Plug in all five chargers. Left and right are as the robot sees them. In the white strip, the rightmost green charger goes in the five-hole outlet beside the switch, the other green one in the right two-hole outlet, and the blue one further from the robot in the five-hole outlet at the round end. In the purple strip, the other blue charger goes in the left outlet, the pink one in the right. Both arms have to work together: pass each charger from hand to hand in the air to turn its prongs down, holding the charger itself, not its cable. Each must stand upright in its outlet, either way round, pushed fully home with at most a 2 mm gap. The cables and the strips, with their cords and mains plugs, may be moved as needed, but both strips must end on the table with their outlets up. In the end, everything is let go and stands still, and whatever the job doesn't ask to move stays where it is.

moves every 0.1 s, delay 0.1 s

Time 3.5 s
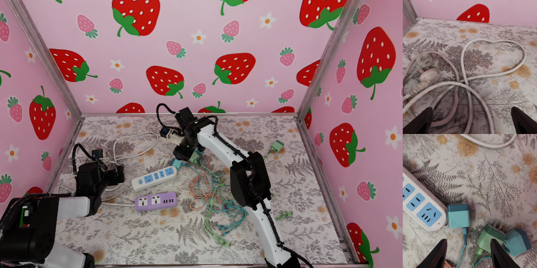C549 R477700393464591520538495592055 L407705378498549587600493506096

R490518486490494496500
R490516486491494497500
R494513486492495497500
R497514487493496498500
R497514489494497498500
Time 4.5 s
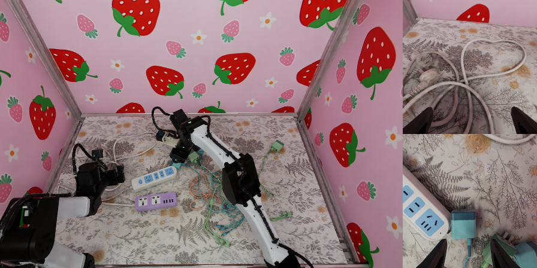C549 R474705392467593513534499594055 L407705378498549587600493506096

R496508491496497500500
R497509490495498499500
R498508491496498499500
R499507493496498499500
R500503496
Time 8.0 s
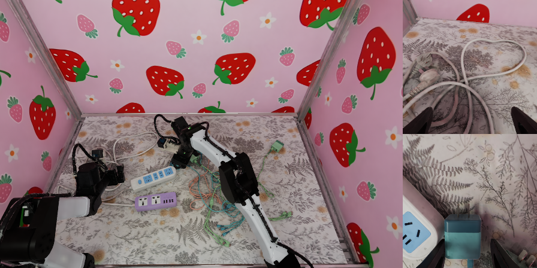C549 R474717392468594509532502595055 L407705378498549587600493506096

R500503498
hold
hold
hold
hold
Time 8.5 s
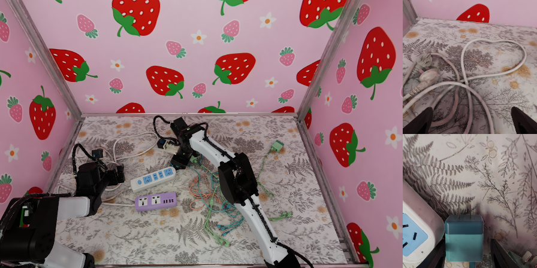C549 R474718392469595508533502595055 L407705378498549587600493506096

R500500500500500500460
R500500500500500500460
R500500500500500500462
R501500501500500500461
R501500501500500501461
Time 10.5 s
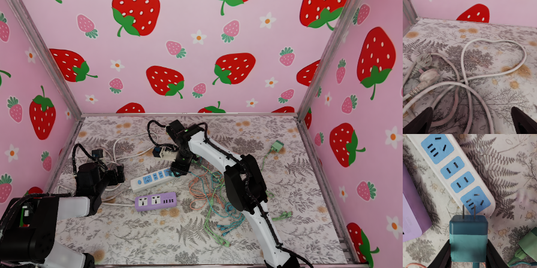C549 R475706373472596499519506598039 L407705378498549587600493506096

R492482460505484505490
R491482473505488506490
R489480474506488507490
R491482471505487507490
R493484462504485506490
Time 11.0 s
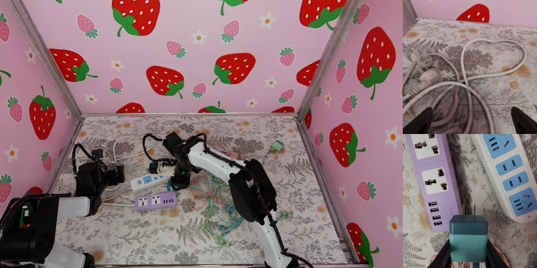C549 R475706358472596495504506600039 L407705378498549587600493506096

R491482471504488506490
R490484471504488506490
R491488470504488506490
R493492462504486505490
R492497459503485505490
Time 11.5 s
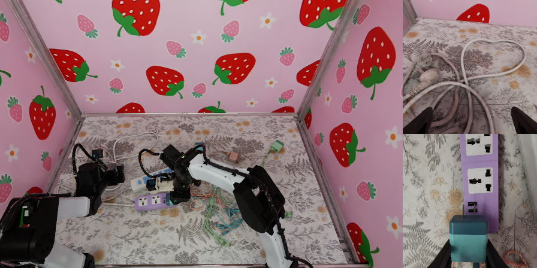C549 R475707344472596491489506599039 L407705378498549587600493506096

R491499464503486506490
R491500472503489506490
R491498481504492507490
R490497488504493507490
R490496492504495507490
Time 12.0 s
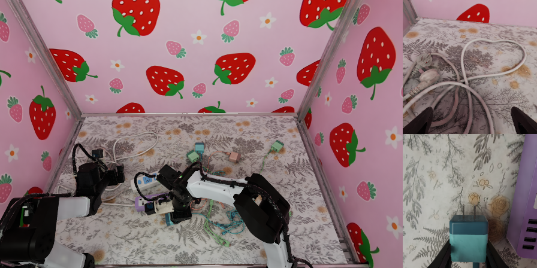C549 R475713329474596487475507597039 L407705378498549587600493506096

R490495495503495506490
R492495495503496506490
R492494496502496506490
R493495495502496505490
R492494497502497505490
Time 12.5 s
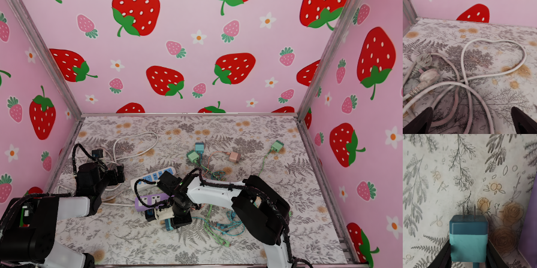C549 R475717327473595487472505596039 L407705378498549587600493506096

R492495498502497505490
R493495499502498504490
R494495499501498504490
R496494499501498503490
R497494498501498502490
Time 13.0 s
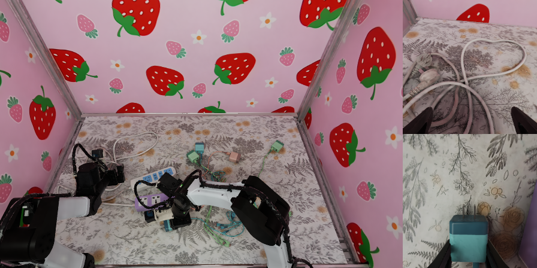C549 R473718326471595488471504596039 L407705378498549587600493506096

R497494498501498502490
R497494498501498502490
R497494498
R498494499
R498494500
R498495500
R499496501
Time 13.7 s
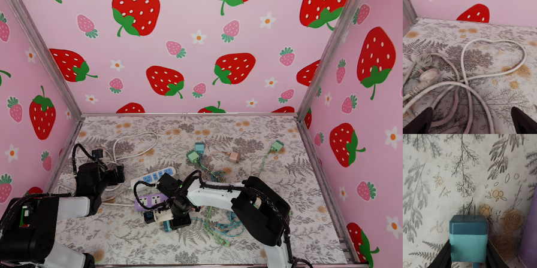C549 R473717326470595488470503595039 L407705378498549587600493506096

R499498500
hold
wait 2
R500499501500500500516
R500499501500500500516
R500499501500500500515
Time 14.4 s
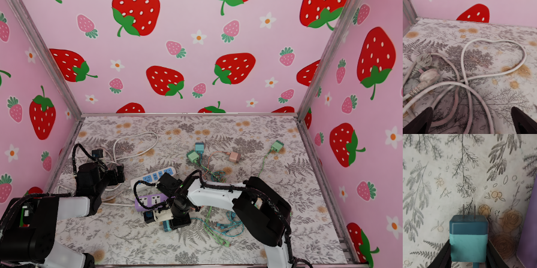C549 R473716326469594488469502595046 L407705378498549587600493506096

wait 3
R499497501
R499494501
R499483503
R500473503500501500500
R502469513500506500500
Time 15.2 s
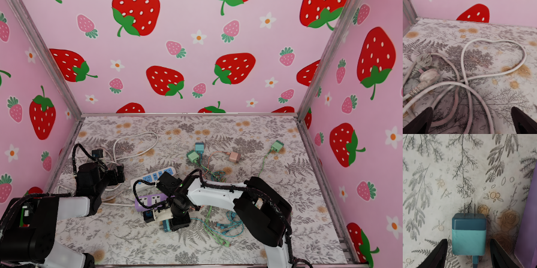C549 R472714326469594488469502595054 L407705378498549587600493506096

R507470521500510499500
R512480531498516498500
R516488539498520496500
R515495533498518496500
R513499534498519496500
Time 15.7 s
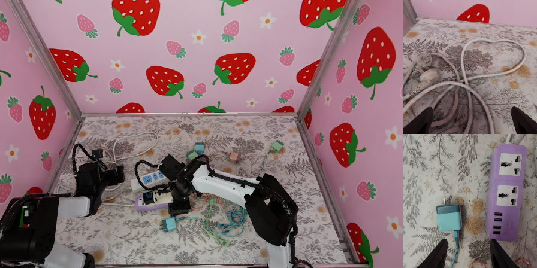C549 R473702336464593494482500598054 L407705378498549587600493506096

R514503536497521495500
R512505533497519495500
R513507538497520494500
R514508539497521494500
R513508534497519494500
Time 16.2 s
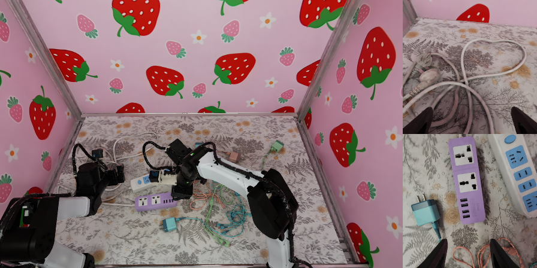C549 R476698349463593500502501600054 L407705378498549587600493506096

R515508537498521494500
R515508539497522494500
R513509535497519495500
R515511538497521495500
R517512539497522494500
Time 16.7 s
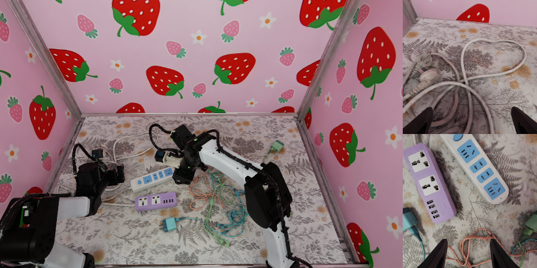C549 R479695364465593507524502597054 L407705378498549587600493506096

R514513533497519494500
R515514537497521495500
R517516538496522494500
R515516533497520495500
R517517536497521495500
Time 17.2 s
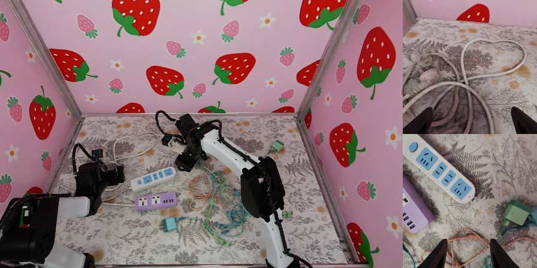C549 R483694377468594514545502589054 L407705378498549587600493506096

R519518537496523495500
R515516534497520495500
R517518534497520495500
R517520529496519494500
R515520529497518495500
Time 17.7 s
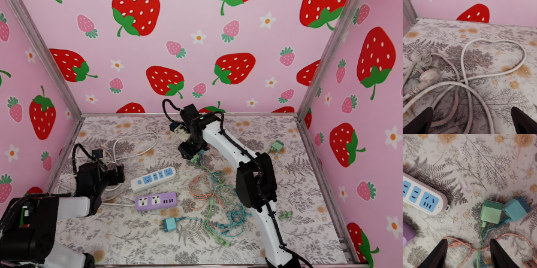C549 R486694390472594520563503578054 L407705378498549587600493506096

R514520520496514495500
R513524515496512495500
R511525513496510495500
R508527514497509495500
R508527513497509495500
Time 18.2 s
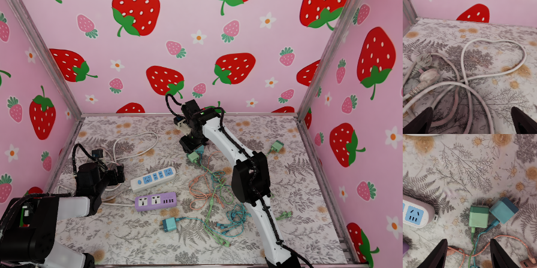C549 R488696397475594522572503569054 L407705378498549587600493506096

R509526512498508495500
R509525510498507495500
R508525509498506496500
R506525509499505496500
R506525509499504496500
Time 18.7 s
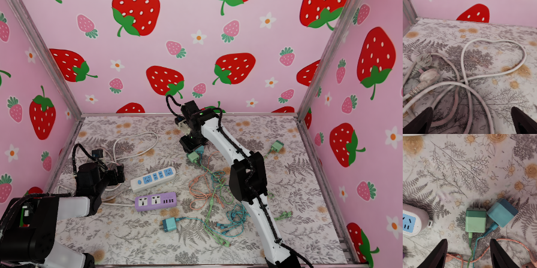C549 R488699399477595522575503566054 L407705378498549587600493506096

R505523508499504496500
R505522508499504497500
R505520508499504497500
R505518508500504497500
R505518508500504497500
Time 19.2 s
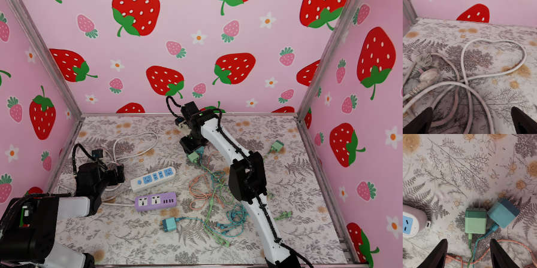C549 R488701399478595521575503566054 L407705378498549587600493506096

R505516507500503497500
R504511505500502498500
R502505503
hold
hold
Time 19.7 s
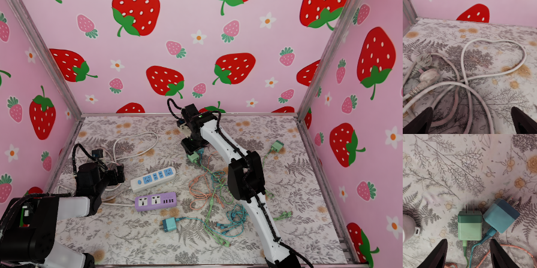C549 R490705401481596521577501563054 L407705378498549587600493506096

hold
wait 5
R501504497
R502509496
R502516495500501500500
R500509498
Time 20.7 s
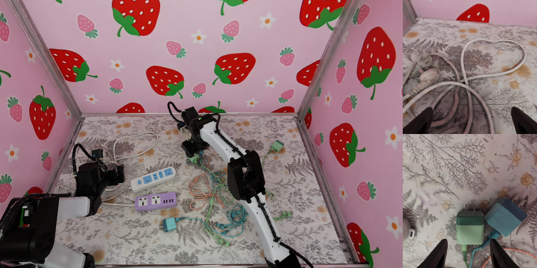C549 R491711400483597519577502563054 L407705378498549587600493506096

R498499502505501503500
R496492507506501504500
R495489508506501504500
R495489508505501503500
R497493505504501502500
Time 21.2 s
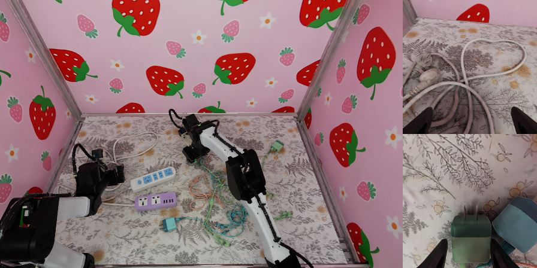C549 R491718400482597519578502563054 L407705378498549587600493506096

R498495503503501501500
R498499503
R498500503
R499500502
hold
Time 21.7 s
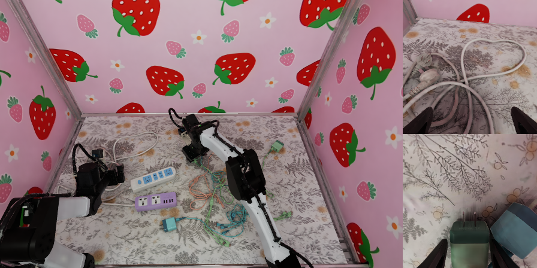C549 R490718401481596521578502562054 L407705378498549587600493506096

hold
hold
hold
R500501499500500500460
R500500499500500500460
R500499499500500500461
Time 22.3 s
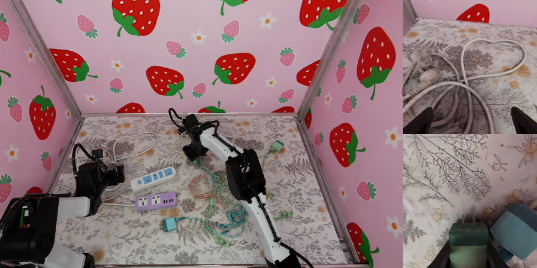C549 R490718402481596522579501562039 L407705378498549587600493506096

R500499498500500500461
R500499498500500500461
hold
hold
hold
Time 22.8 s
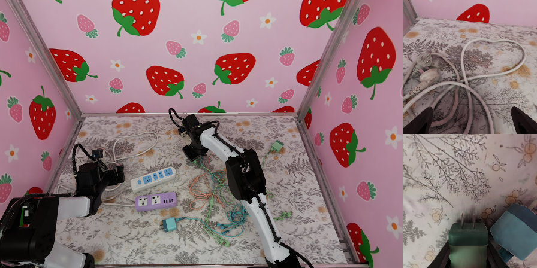C549 R490718402481596522579501562039 L407705378498549587600493506096

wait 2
R500494499
R500488499
R502474499499501500490
R503460500
R511454502502507501490
R522456500501512501490
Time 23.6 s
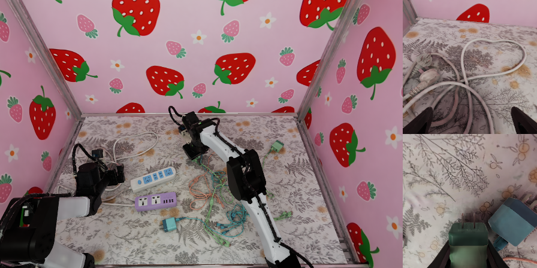C549 R490713401482596521579501561039 L407705378498549587600493506096

R536463496500518500490
R544466497501523501490
R537474500502519501490
R537479503503521501490
R537484504504522501490
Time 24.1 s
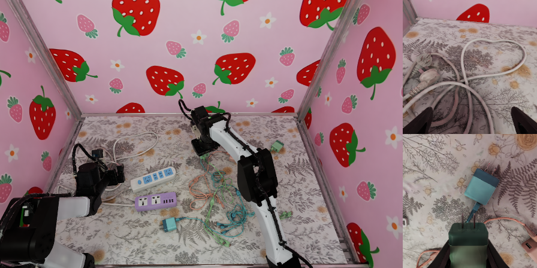C549 R502704397487597522590502544039 L407705378498549587600493506096

R543488502504525501490
R545487503505527501490
R548486508507529501490
R548486509508529501490
R547488507507529501490
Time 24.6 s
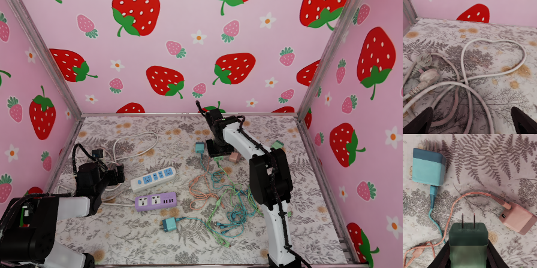C549 R519705394496597523599501515039 L407705378498549587600493506096

R547489506507528501490
R548490506506528501490
R549491505506528500490
R534490507506521500490
R533495506506520499490
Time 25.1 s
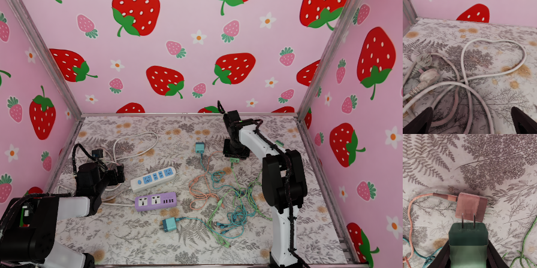C549 R537706392505597523598500480039 L407705378498549587600493506096

R535499505506521499490
R529499504505517499490
R531501505505517499490
R529501508506516499490
R528504506506515499490
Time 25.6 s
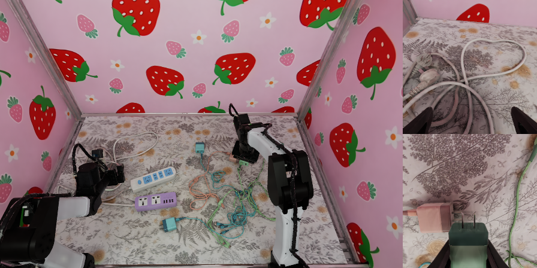C549 R547710391511597522591499459039 L407705378498549587600493506096

R523501507506512499490
R518500508506509499490
R513499510506507499490
R511500509505506499490
R511500508505505499490
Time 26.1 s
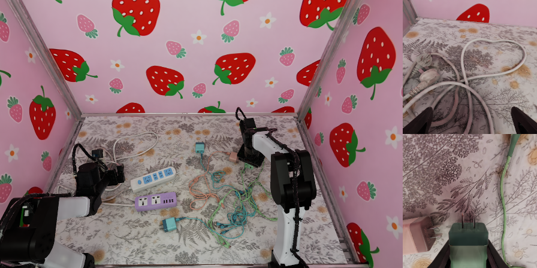C549 R553714390513597521586500449039 L407705378498549587600493506096

R512502508504505498490
R511501507503504498490
R509501508503503498490
R508504507503502498490
R507505506502501498490
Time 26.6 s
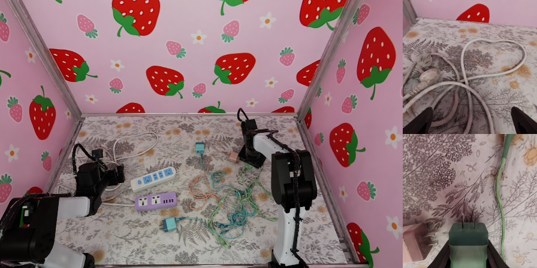C549 R555715390514596523584501446039 L407705378498549587600493506096

R507504506
R507501507
R507501507
R507501506
R507502506
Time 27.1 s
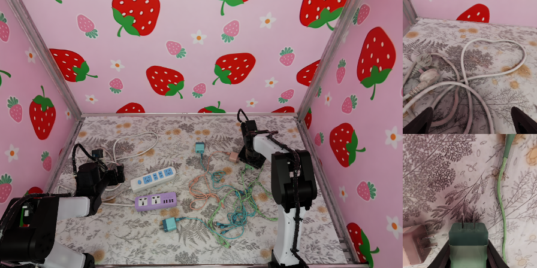C549 R555716390514596524584501445039 L407705378498549587600493506096

R506502505
R504501504
R501500504
R500498503
R499498503
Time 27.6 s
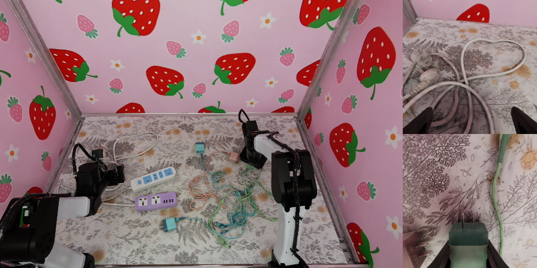C549 R557717391516596523583500444039 L407705378498549587600493506096

R499498502
hold
hold
hold
hold
